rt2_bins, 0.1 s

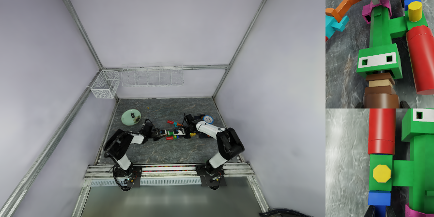R 248 -106 47, -4 51 -86, 99 13 4, 12. L 273 38 35, 25 -80 -55, -95 -11 -27, 33. Camera -108 38 889, 62 0 -78, -2 -100 -1

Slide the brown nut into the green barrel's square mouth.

0 128 128 128 128 128 128 255 128 128 128 128 128 128 254
